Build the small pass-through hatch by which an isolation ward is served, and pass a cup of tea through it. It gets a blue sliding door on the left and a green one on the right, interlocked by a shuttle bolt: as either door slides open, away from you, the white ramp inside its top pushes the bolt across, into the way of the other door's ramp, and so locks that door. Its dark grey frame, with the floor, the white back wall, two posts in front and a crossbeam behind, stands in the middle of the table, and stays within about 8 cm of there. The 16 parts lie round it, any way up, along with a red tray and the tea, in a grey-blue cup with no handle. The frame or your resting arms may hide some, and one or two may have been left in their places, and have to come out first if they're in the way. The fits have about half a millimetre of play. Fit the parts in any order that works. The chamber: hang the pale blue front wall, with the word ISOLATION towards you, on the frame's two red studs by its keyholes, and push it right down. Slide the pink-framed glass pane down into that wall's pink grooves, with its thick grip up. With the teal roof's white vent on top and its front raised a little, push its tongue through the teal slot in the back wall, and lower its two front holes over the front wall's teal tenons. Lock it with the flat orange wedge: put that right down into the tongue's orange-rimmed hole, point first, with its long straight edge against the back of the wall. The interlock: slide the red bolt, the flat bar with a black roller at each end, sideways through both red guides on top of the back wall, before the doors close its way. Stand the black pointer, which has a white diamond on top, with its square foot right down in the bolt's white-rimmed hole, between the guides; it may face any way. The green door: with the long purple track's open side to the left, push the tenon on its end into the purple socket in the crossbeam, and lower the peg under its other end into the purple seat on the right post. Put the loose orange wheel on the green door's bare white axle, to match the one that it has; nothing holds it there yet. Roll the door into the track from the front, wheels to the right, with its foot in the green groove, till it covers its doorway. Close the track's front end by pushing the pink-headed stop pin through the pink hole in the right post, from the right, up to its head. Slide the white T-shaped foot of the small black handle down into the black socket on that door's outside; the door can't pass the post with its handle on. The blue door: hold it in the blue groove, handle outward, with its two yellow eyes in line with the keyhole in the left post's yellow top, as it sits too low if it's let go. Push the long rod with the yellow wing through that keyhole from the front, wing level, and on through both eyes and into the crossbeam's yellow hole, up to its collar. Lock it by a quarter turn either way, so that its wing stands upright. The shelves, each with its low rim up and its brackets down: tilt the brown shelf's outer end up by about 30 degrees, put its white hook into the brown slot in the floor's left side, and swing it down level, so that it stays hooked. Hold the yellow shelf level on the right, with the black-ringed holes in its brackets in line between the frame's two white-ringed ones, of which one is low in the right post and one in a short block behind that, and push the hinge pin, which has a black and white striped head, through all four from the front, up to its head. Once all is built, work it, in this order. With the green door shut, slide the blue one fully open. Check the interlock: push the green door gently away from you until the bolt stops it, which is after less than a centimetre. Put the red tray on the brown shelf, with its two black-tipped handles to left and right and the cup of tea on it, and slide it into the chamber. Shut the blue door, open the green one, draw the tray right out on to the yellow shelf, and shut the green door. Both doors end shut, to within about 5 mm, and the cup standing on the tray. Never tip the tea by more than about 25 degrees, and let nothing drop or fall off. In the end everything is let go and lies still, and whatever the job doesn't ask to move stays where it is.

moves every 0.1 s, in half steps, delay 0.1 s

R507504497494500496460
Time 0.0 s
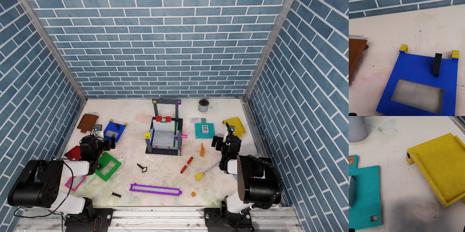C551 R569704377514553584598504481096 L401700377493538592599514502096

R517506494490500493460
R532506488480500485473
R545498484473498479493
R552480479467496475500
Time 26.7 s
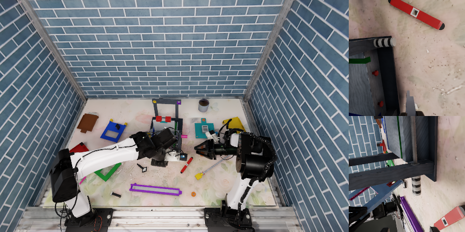C551 R528701356405530508529595491037 L489688340528593523487528405010

R501506508502502510500 L546494514468508464490
R500508504499502507500 L546492514470506463490
R501508502496500506500 L545490517474506466490
R501510502494500505500 L544490515476506467490
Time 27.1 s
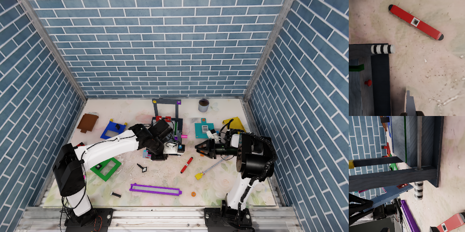C551 R528701357404528509528596495037 L490690344537593509493513401010

R501508502494500505500 L546488514480506470490
L543486513482506471490
R502496504 L543484518487506471490
R500494504 L539482524489506472490
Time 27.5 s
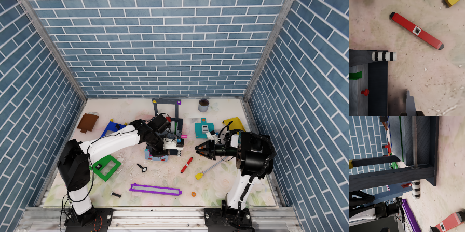C551 R528702357404526508526596492037 L491692347544590500496502400010

R501498502 L538480525494508476490
L535478524497508479490
L533478520501510482490
L530480517500510485490
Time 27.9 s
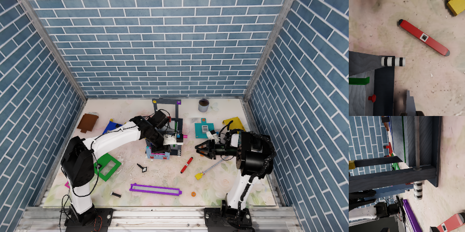C551 R528702357404526508525596492037 L493692351548588498496500400010

L527484512501508487490
L525486513499508487490
L523488512499508487490
L523486518501508487490
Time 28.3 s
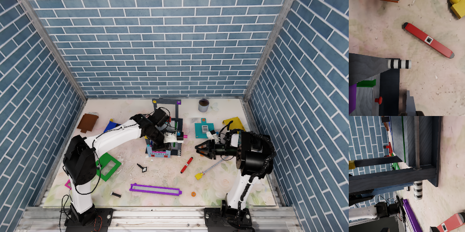C551 R528702357404526508525596492037 L493691353548588498496500400010

L523486516501508488490
L524486509501508488490
L523484503501508488490
L522486501500508489490
